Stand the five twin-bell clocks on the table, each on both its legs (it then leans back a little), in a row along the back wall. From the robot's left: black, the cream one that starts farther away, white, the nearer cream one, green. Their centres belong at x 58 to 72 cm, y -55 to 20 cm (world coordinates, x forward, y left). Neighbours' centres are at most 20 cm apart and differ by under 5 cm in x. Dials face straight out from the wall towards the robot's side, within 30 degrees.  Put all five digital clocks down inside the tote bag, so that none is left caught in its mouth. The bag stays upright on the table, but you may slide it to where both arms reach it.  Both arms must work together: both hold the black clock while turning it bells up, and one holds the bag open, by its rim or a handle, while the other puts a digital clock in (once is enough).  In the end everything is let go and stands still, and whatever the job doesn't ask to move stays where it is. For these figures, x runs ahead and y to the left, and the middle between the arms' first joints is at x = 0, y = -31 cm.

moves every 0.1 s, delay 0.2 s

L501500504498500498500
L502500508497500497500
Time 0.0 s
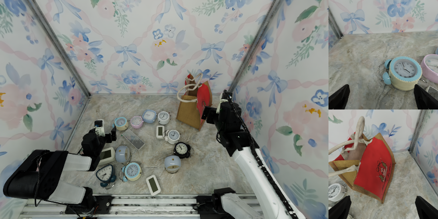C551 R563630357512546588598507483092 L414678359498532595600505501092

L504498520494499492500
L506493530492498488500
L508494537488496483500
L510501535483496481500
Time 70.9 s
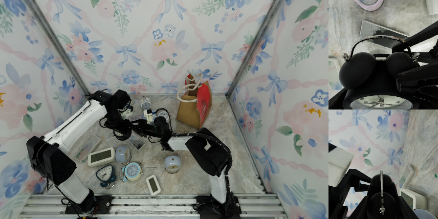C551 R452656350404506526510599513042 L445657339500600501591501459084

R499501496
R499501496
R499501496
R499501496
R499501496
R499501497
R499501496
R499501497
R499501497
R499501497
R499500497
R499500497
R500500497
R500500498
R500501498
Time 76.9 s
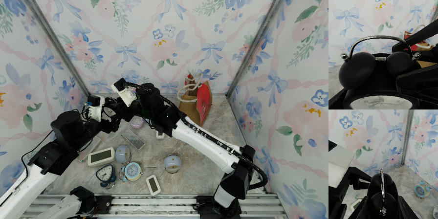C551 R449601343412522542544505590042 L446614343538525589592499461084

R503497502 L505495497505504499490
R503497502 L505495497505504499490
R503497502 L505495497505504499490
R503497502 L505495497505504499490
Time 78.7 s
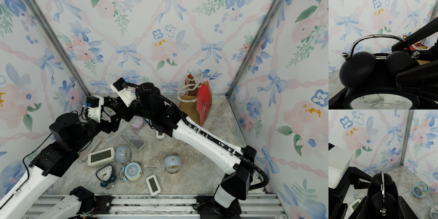C551 R449600343412522542544503590042 L446613343539520590591500460084

L503500499
L503500499
L503500499
L502500499
R499501500500500500525 L502500499
R499501500500500500525 L502500499
R499501502500501500519
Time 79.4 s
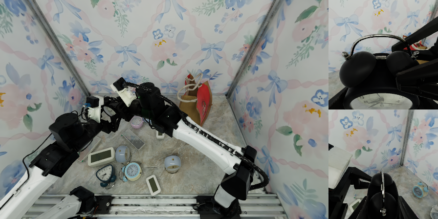C551 R450600343412522541543503590044 L447613342541520589591501458084

R499504506501505499500 L489505509497491499490
R500506509501507498500 L484507512496487499490
R500507510501508498500 L483507513496486499490
R500507510501508498500 L483507513496486500490
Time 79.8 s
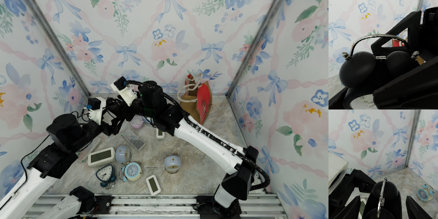C551 R450598341409521536538505592065 L451611339552517584585502447084

R500506509500507498500 L484505511497487500490
R503506506500505499500 L484504509498488501490
R506505503500503499500 L485502507499490501490
R514503497 L486501506500491502490
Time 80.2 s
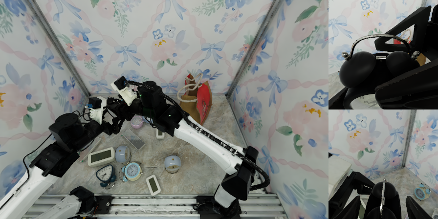C551 R450598342411521540542504591065 L451612340549519585587499450084

R522501491 L489500505500493502490
R535497485 L491498510501494501490
R543491482 L494497515501495500490
R538488487 L497496513
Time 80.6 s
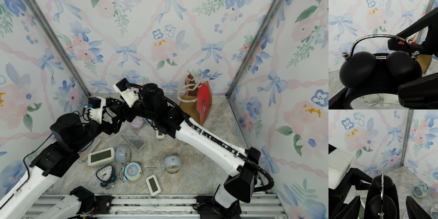C551 R452600341412522542543504590065 L449613341544521588590499455084

R541486492501503500500 L497495523502497500490
R546488499501505500500 L496495531503497501490
R546491502501507500500 L497497532502497501490
R548491508501509500500 L496501535501497502490
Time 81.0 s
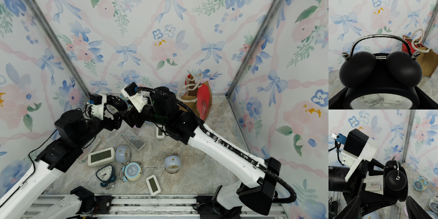C551 R461600335411524540542505591065 L448614347539521590592499460084

R547492512501510500500 L495501536502498501490
R549496518500512498500 L493499541503497501490
R538496515500510499500 L496499529503499501490
R538498515500511498500 L496500528502500502490
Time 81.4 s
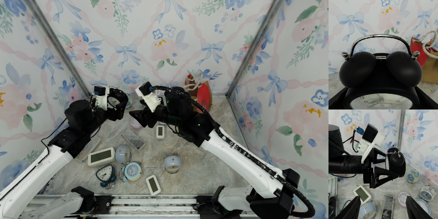C551 R474600337415527545548506587065 L446615360533521592594499466084

R542500516500512498500 L494500530503500502490
R550503520499515497500 L491501539503498502490
R542498517500513498500 L494504528
R542498514500513498500 L494507527501501502490
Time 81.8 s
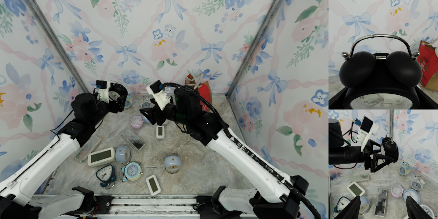C551 R483603341420532552556507583065 L443617371528520594596498472084

R544500514500514498500 L491505528502500502490
R552502515500517497500 L487506537502499502490
R543499513501514498500 L492506527
R543499510500514498500 L491510526501501502490
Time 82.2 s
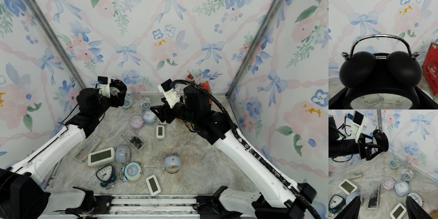C551 R494606345427536558565507576065 L439620382524519595597498476084

R546501510500515497500 L490510526501501502490
R554505510499517496500 L485511534502500502490
R544501508500514497500 L489510525
R543501505500514497500 L489513524501501503490
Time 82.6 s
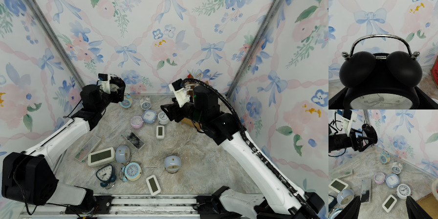C551 R505608348436541565573507567065 L435623391519519596598498481084

R545503504499515497500 L488513525501501503490
R553506503498517497500 L484515531501500503490
R545502503500514497500 L487514523500501503490
R544502500499514497500 L486518521500501503490
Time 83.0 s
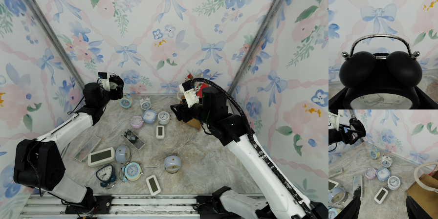C551 R516611350446546570581507558065 L430628400515518597599498485084

R545504498499515497500 L485519522501502503490
R552508496498517496500 L481521528501501503490
R543504496499514497500 L485518521500501503490
R542504494499514497500 L486521518500501503490
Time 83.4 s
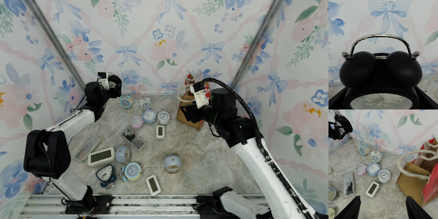C551 R528614350456550574588507547065 L424633408511518598599498489084

R544505493498515497500 L486522517501502504490
R551509491497517496500 L482526522501501504490
R541504492498514497500 L485523517500502504490
R539506489498514497500 L484527514499502503490
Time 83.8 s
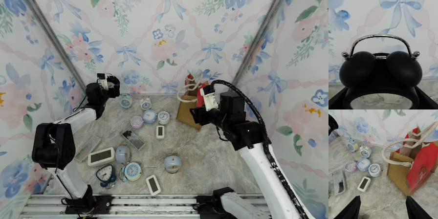C551 R539618349467555577593507536065 L418640415508518598600498492084

R541507487497515497500 L485526513500502503490
R547510484496517496500 L482530516501502503490
R539505487498514497500 L486526512500502503490
R536507484498514497500 L485530510500502504490
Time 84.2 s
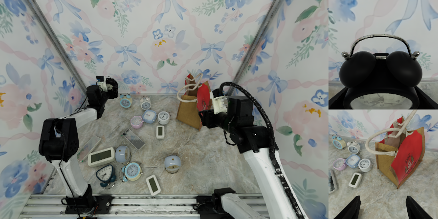C551 R550621346478559577597506523065 L412648420505518598600498496084

R537509482497514496500 L484530510500502504490
R544511478496517496500 L482533512501501504490
R535506483498514496500 L485528509500502503490
R534508480497514497500 L486531507499502503490
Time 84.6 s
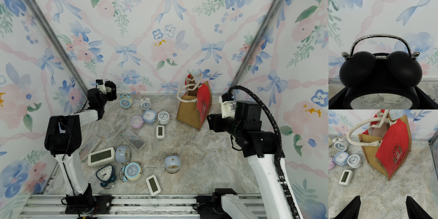C551 R559625342488564576599505511065 L406658423502518598600498499084

R536510476496515497500 L487531506499502503490
R539512473495517497500 L487533507499502503490
R539512470494518497500 L488542504496503503490
R534512470494516497500 L491544501495503503490
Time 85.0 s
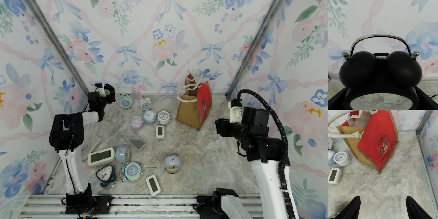C551 R569629336499568573600504497065 L400667426499518598600498502084

R530511473495514497500 L495539500495504503490
R523509478496511497500 L500532500495504503490
R517505484498509497500 L502527499495505503490
R514502487499507497500 L502523499496505503490
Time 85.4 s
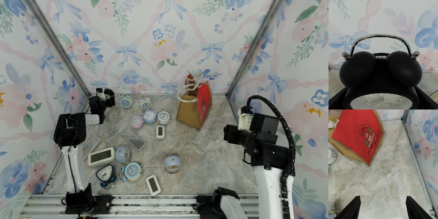C551 R578633328510572568599502483065 L397679426497522598600498504084

R513501489499507497500 L502521499496505502490
R512499491500506497500 L502518499496505502490
R510498493501505497500 L502518498496504502490
R510497494501505498500 L502518498496504502490
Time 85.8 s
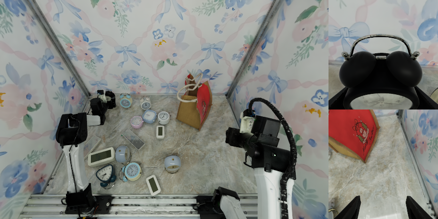C551 R579634326512574566598501480065 L397683426497524597600498503084

R510497495501504498500 L502520498495504502490
R509497495501504498500 L502522498495504502490
R509496496502504497500 L502522498495504502490
R506496497502503498500 L502521497495504502490
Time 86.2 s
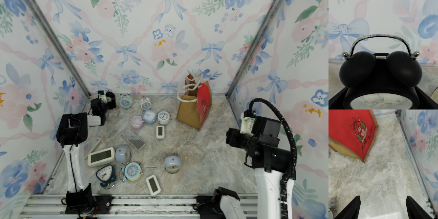C551 R580635325514575565598501478065 L397685426497525597600498503084

R505497498501502498500 L502517498496504502490
R503499499 L502514498496504502490
L502513498496504502490
L502513498496504502490
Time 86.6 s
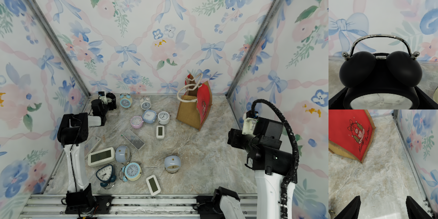C551 R582634324516574566597500476065 L397687426497526597600498503084

L502513498496504502490
L501513498496504502490
L501512498497503502490
L500509498497502501490
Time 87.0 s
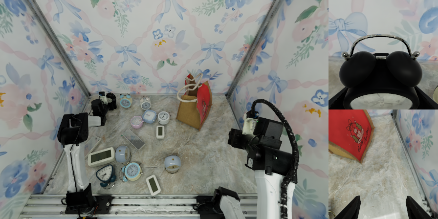C551 R582634324517574565597499476065 L397688426499526597600499502084

L501505498
L501502499
hold
hold
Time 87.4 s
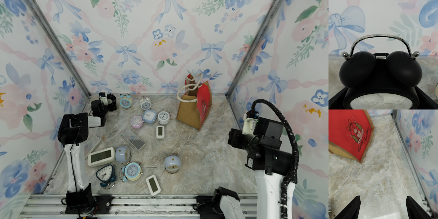C551 R582634324517574565597499476065 L397690426500528596600500500084

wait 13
L500500499500500500514
L500499500500500500509
L500499500500500500508
L500496500
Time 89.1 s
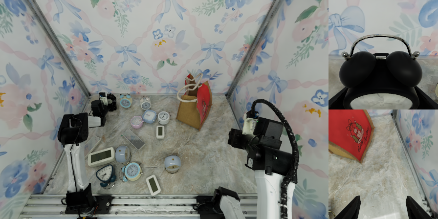C551 R582634324517574565597499476065 L397690426501529596600500499088

L500490502503500500500
L500485502505500501500
L500476503506500501500
L500467504508500501500
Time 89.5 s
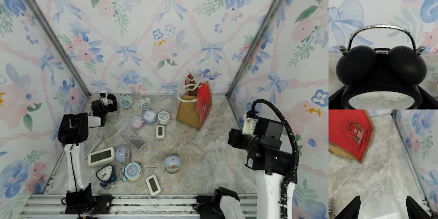C551 R582634324517574565597499476065 L397692425501531595600500499091

L500453504510500501500
L499442505512500501500
L500435504514500502500
L500434502514500502500
L500435500514500502500
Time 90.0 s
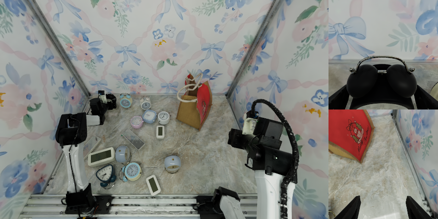C551 R582634324517574565597499476065 L397683426501526597600500499091

L500436497513500502500
L503439489511500501500
L506443482509501501500
L518458476503503501500
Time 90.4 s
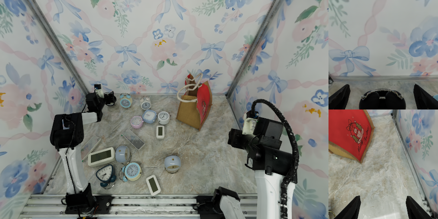C551 R582634324517574565597499476065 L397666427500515599600502499091

L529472476497505501500
L525487482495504501500
L535500486492506502500
L540509488489507502500
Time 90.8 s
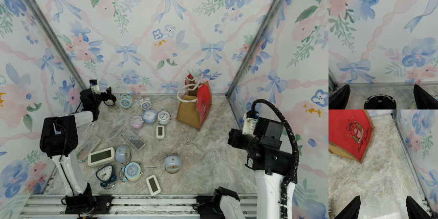C551 R582634324517574565597499476065 L400652420502512599600502498091

L545514487486507503500
L547511484485508504500
L546507481486508505500
L543505480486507506500
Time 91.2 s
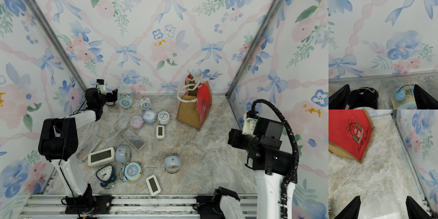C551 R582634324517574565597499476065 L413654417510523597599502489091

L528503486490504505500
L527503484490504505500
L528501483490505506500
L534498479490506506500
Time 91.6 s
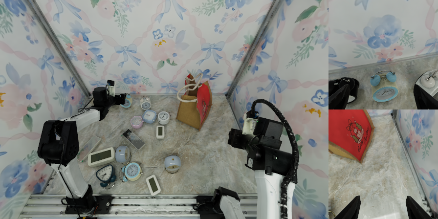C551 R582634324517574565597499476065 L427657411518538591598502480091

L528491485494505505500
L527491483494506506500
L525494480493506507500
L530497475491507507500
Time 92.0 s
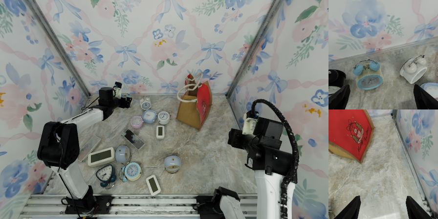C551 R582634324517574565597499476065 L437660405523550584596503472091

L524495481494505506500
L525495478494506506500
L522496475493506507500
L525497470491507508500
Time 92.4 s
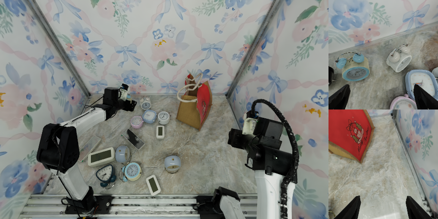C551 R582634324517574565597499476065 L445661398526559576593504465091

L529496466491509509500
L528496464491510509500
L524499462491509510500
L520500461490509510500
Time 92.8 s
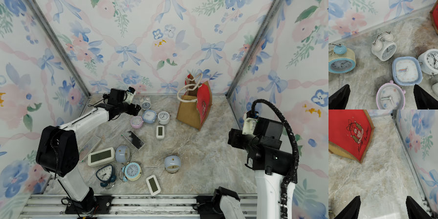C551 R582634324517574565597499476065 L454663388529569566590505456091

L519500459490509510500
L517500460491509510500
L514500458491510511500
L512501457491510511500
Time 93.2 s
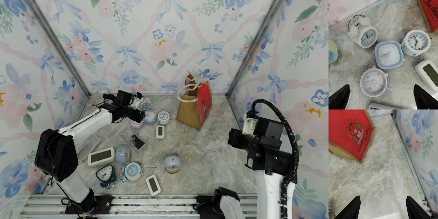C551 R582634324517574565597499476065 L462665375529579554584506446091

L510500458491510511500
L508501456491510511500
L507501455491511512500
L505501456492511511500
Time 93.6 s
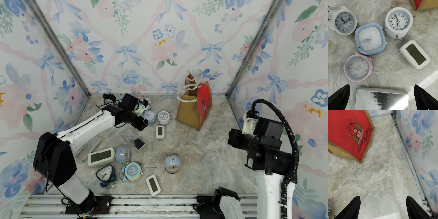C551 R582634324517574565597499476065 L467666362527587541577506437091

L502502455492511512500
L499502454492511512500
L496504455492511513500
L493507453491511513500
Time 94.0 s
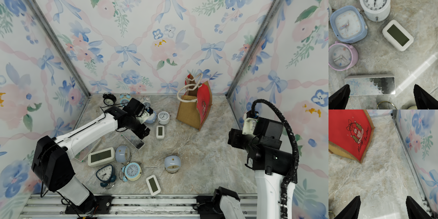C551 R582634324517574565597499476065 L470667348523593529569506428091

L490510451490512514500
L488511453490511514500
L485511452490512515500
L483510451490512516500
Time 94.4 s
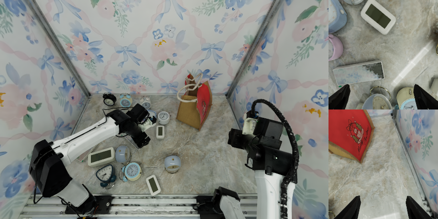C551 R582634324517574565597499476065 L470668335516597519559505420091

L482510454491512515500
L479509454491512515500
L476510454491513516500
L477508458492512515500
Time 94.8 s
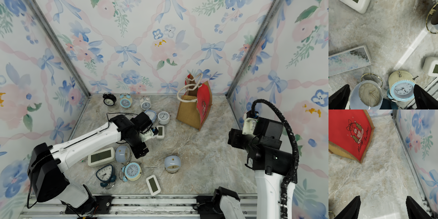C551 R582634324517574565597499476065 L468670322507599508549503413091

L476510460492512515500
L475511464493511515500
L475512467494510514500
L480509476496508511500
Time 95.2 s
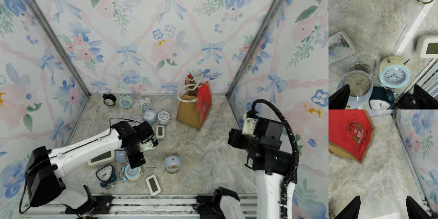C551 R582634324517574565597499476065 L464672310497600500539501408091

L483510483497506509500
L485511487498505508500
L486513488498505507500
L488512489498505507500
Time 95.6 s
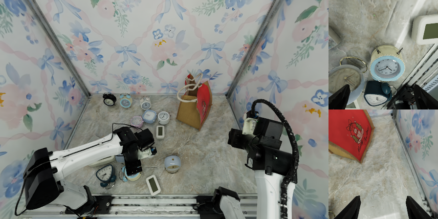C551 R582634324517574565597499476065 L461675303489599496533500406091

L490511492499504505500
L493508494500504504500
L493509496500503504500
L494510497501503503500
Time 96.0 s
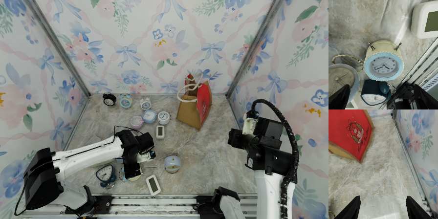C551 R582634324517574565597499476065 L458678301485599494531499405091

L494512498501503503500
L494511497500503504500
L495507498500503503500
L495506498500503503500
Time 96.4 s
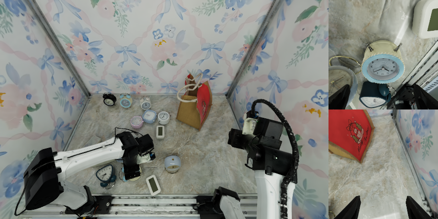C551 R582634324517574565597499476065 L458680300485599494530499405091

L494505498500503504500
L494505497500502504500
L494505497500502504500
L494505497500502504500
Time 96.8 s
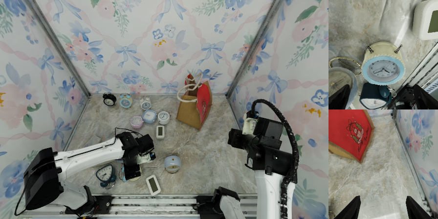C551 R582634324517574565597499476065 L458680300485599494530499404091

L496503499500501503500
L498502500
L498501500
L499501499
